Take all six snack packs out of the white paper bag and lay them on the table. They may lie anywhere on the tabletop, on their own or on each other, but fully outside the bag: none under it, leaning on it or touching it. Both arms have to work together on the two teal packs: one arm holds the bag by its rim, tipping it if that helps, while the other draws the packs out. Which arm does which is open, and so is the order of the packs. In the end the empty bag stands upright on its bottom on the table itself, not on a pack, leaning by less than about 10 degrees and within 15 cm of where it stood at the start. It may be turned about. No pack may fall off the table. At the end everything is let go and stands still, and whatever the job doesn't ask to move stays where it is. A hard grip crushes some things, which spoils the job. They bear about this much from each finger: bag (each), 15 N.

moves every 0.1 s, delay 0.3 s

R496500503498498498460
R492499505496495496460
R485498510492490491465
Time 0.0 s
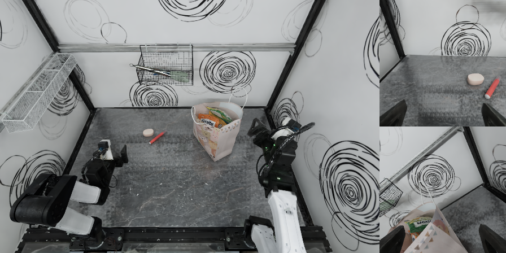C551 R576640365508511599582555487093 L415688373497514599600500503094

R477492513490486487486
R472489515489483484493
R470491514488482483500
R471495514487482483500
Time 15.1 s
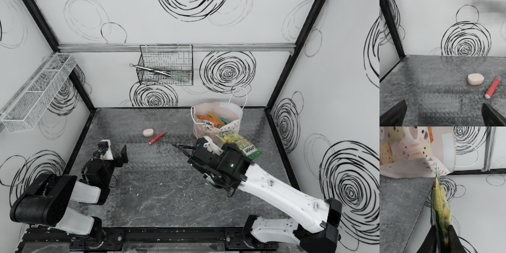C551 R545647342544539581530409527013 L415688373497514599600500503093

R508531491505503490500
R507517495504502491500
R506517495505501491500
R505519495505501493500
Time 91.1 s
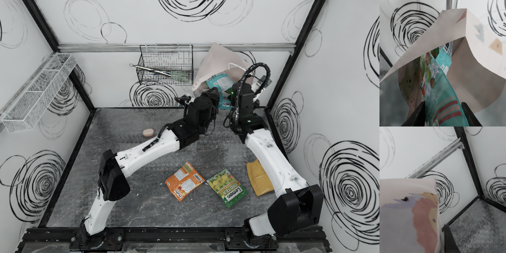C551 R561621396538518591577548458004 L528623392536503593499400503043

R503495500503502501500 L486511477499496513500
R503496500502502501500 L490516482498497512500
R502497499 L491519485497497512500
R502497499 L491520489497497512507
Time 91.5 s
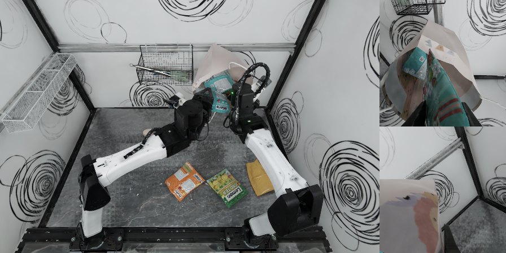C551 R561621396538517591577548458004 L521614380534500594504400498042

R502497500 L493521492497497512500
R501497500 L494524494496497512500
R500497500 L497526494496497513507
R499497501 L499529494496498513500
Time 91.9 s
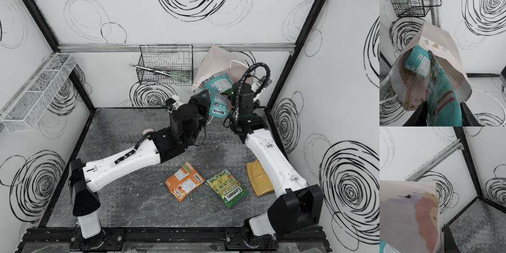C551 R562621396540517590577548457004 L517612375533498594503400497040

R499498501 L500530494495498514500
R499498501 L500529495495499514500
L501529497496498514500
L502530499495499514500
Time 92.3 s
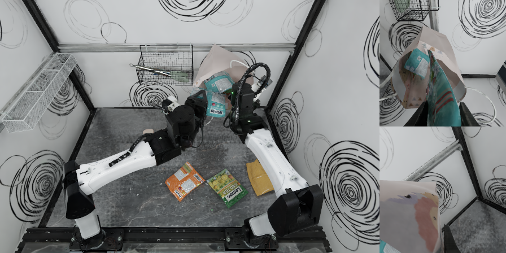C551 R562621395540516590576548457004 L515610373532497595502400497039

L504532501495499514500
L505533502495499514500
L505533502495499514500
L505533502495499514500
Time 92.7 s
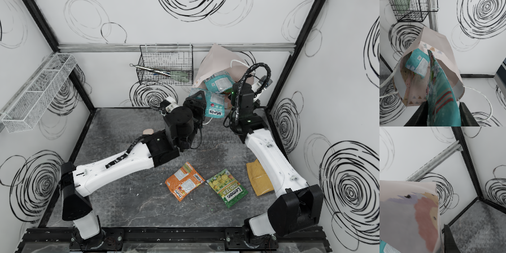C551 R562620396540516590576549457004 L514609372532497595501400496039

L505530502495499513500
L504525501496499511500
L504519502497499509500
L504515502498500506500
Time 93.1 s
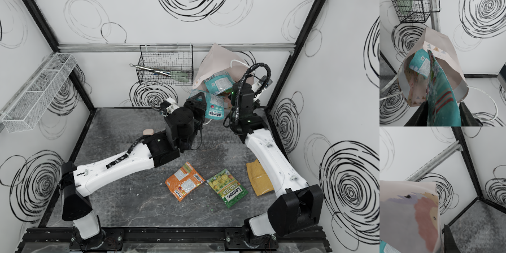C551 R562620396540516590576549457004 L514612372532500595506400498039

L503511502498500503500
L503508502
L503506502
L503505502
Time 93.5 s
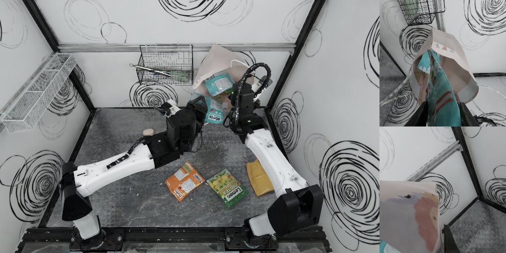C551 R562620396540516590576549457004 L514615371531504595513401500039

L502502502
hold
L500497500
L499497500
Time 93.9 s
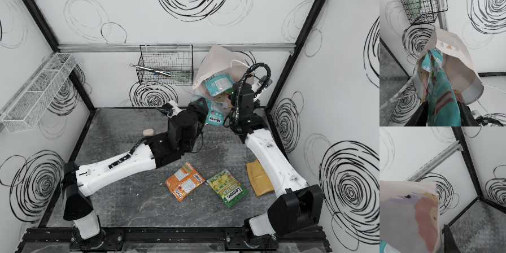C551 R562620396540516590576549458004 L515618372531505595515401501039

L499497500
L499497500
L499497500
L499497500
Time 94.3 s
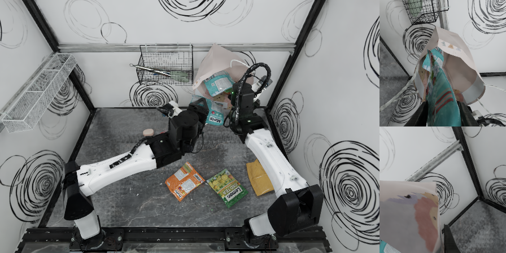C551 R562620396540516590576549458004 L515618372531506595514401501039

L499497500
L499497500
L499497500
L491495493499500500500
L483494486497500501500
L471492477494500501500
L461487470492500501500
L457482465491499500500
L455485465490499501500
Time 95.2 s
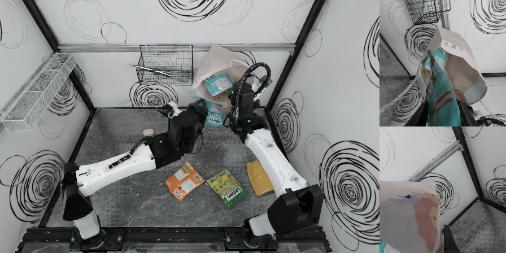C551 R562620396540516590576549458004 L513619370531509595516401504039

L455495467489498503500
L461504472489498505500
L462513477488498506500
L462520480487498506500
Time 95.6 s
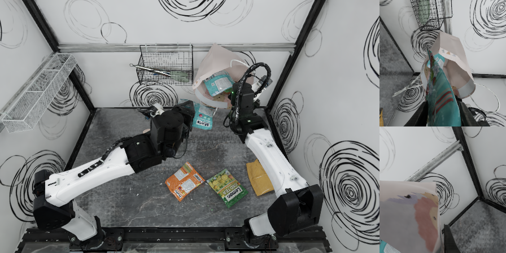C551 R562620396540516590576549458004 L501612360532515593513401511039

L465530487486498506500
L469538493486499506500
L478545503487500505500
L485550512488499505500
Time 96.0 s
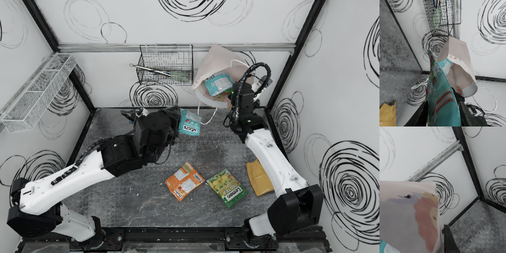C551 R562620396540516590576549458004 L492614354531526592515404522039

L491544514490500503500
L495540514491500502500
L498538516492501500500
L500539519493500500500
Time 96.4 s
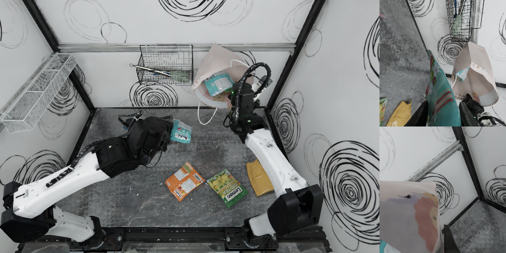C551 R562620396540516590576549458004 L486628357528539588520408534039

L502543521493500500500
L503545522493500501500
L503544521493501500500
L502542522494501500500
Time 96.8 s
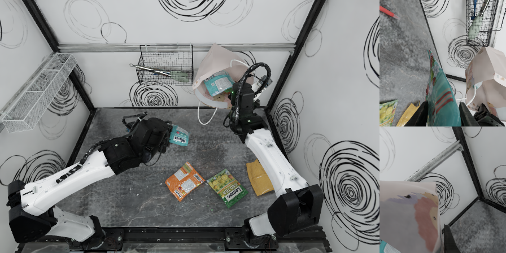C551 R562620396540516590576549458004 L485640362527546585521411541039

L502541522494500500500
L503541522494500500500
L503543521494500500500
L502544521494501500500
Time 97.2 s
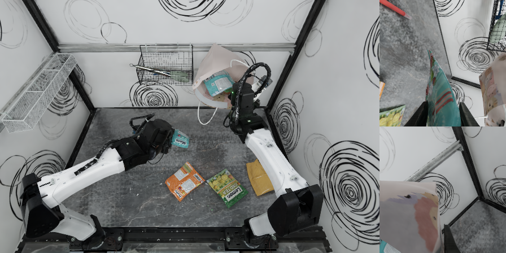C551 R562620396540516590576549458004 L485654368526553581522415549039

L501543521494500500500
L501542522494500500500
L501542522494500501500
L500543521493501501500
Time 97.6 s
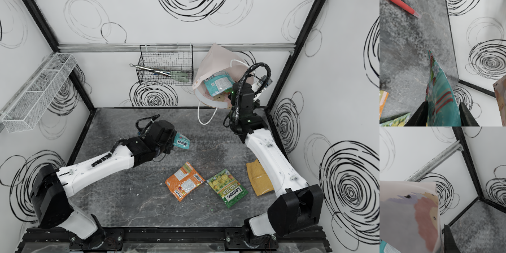C551 R562620396540516590576549458004 L485668375526559577523419555039

L499545520493501501500
L499545518494501501500
L500542517495501501500
L500544511496501501500
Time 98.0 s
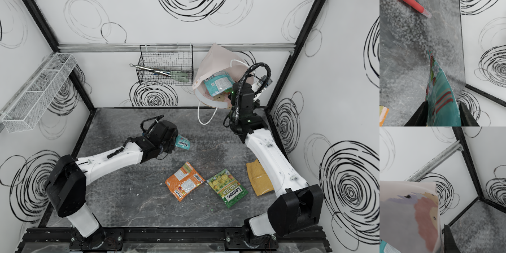C551 R562620396540516590576549458004 L485681381525565572523424561039

L499547507498501502500
L498541504
L498535503
L498527504
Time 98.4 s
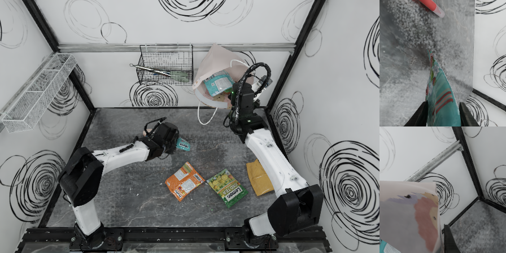C551 R562620396540516590576549458004 L486694385525568569522427564039

L498516504501500500530
L497511503501500501530
L495511500499500502518
L493513498498500503500
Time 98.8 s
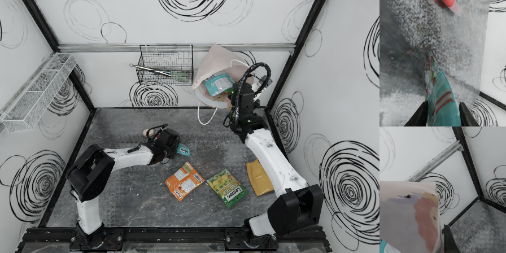C551 R562620396540516590576549458004 L487702385526568569522426564051

L490517491497500504500
L488519484496500504500
L484519474497500504500
L485511468498500503500
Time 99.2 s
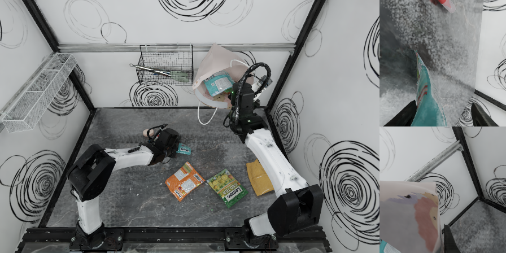C551 R562620396540516590576549458004 L487702386527566570521425562068

L485502464
L489492465503500499500
L490482467504499498500
L489478470504498499500
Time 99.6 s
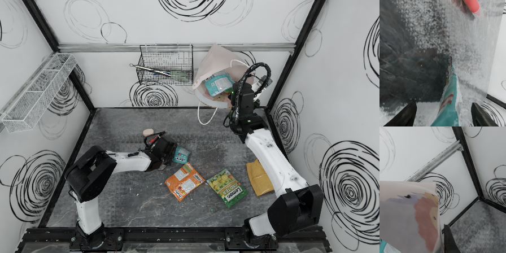C551 R562620396540516590576549458004 L481711376523572565525430567068

L492480481504497499500
L491466481503497500500
L488456478500498502500
L487465480499498503500
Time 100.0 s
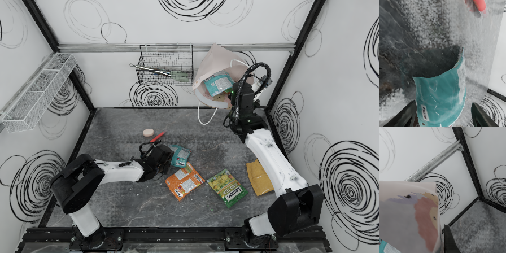C551 R562620396540516590576549458004 L479706367527568568524427564068

L489479486498498504500
L491498492497498505500
L492507493496498506500
L494505495497498505500
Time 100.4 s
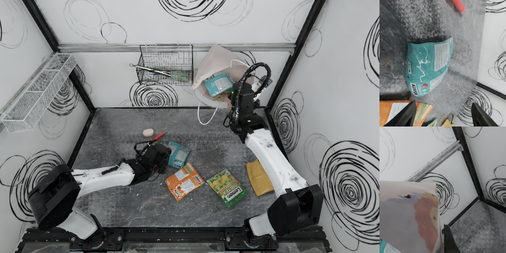C551 R562620396540516590576549458004 L478693363529565570521424562068

L495504496498499504500
L497502498499499503500
L498500499
hold
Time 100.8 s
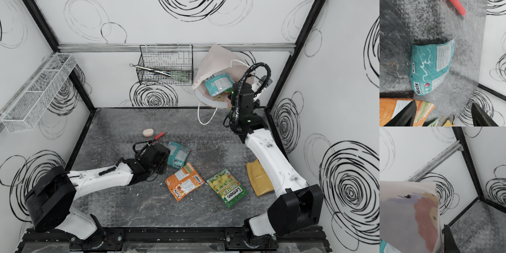C551 R562620396540516590576549458004 L476695362526568568523427564068

L500498501
L501498501
L501498501
hold
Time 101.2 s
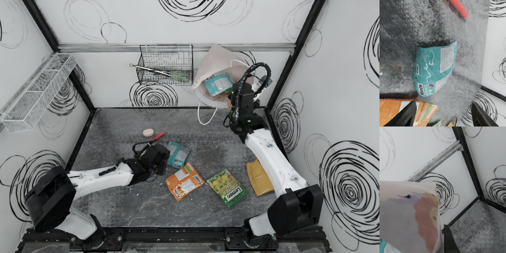C551 R562620396540516590576549458004 L476695361524569568524428565068

hold
hold
L506489500503500499519
L511478499505500498519
L517466499508500497511
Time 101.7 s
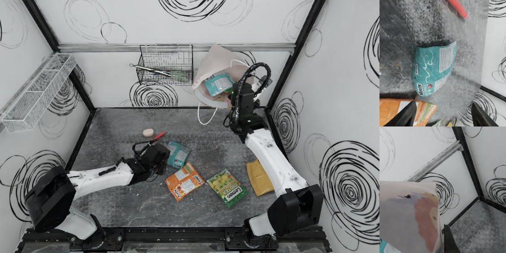C551 R562620396540516590576549458004 L476695362524569568524427565068

L519458499509500496500
L517454499510499496500
L511464500508498497500
R500499499503500499500 L509465500507498498500
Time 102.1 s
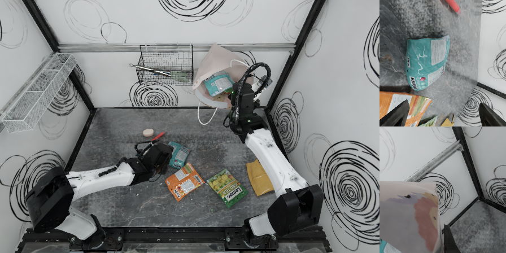C551 R562620396540516590576549458004 L482688361527564572523423560087

R499498498505500498500 L510465499507498498500
R499497497507501498500 L514459499509499497500
R500498496506501498500 L511466499508499497500
R501493493510501498500 L510466499508499498500
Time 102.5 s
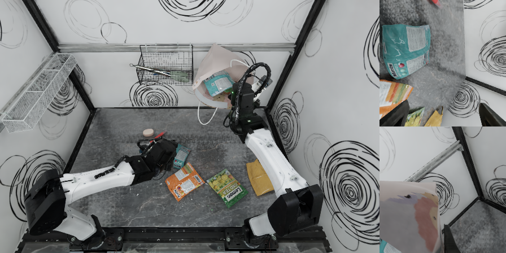C551 R562620396540515591576550459004 L487676361528557577521418554087

R500488491514501497500 L511464499508498498500
R500485489518502496500 L516457499509499497500
R500482489516502497500 L512466499508499498500
R501478489518502498500 L511471500507499500500
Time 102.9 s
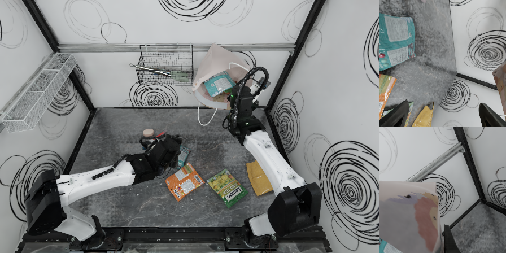C551 R562622396540510591578549461004 L492666361530550581517413547087

R501476487519502498500 L512473500507499501500
R501478486521502497500 L518466500509500501500
R500481487517501498500 L515474501507500501500
R501483489513501499500 L514475501507500501500
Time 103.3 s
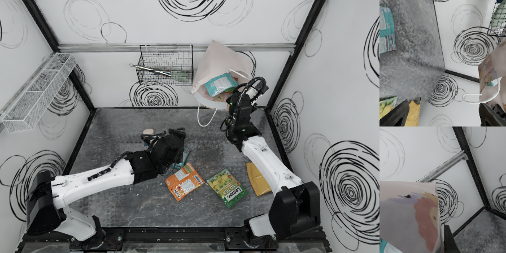C551 R561621396541497591579550466004 L497653360532541585512409539087

R501484490509500500500 L515475501507499501500
R501490491506500500500 L519468501509500501500
R500495493503500500500 L516475500507500501500
R500498493 L515474501508500501500
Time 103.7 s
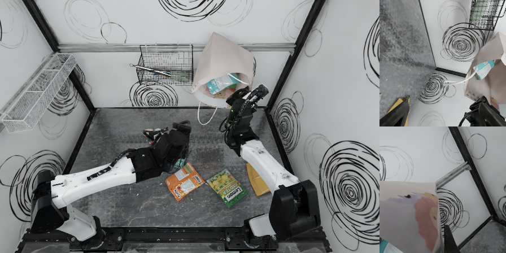C551 R561617395541485590580552472004 L503642360533533588509406532087

R500498494 L517472501508499501500
R500498495 L522465501510500500500
R500498498 L518473500508500500500
L518475506508500500500
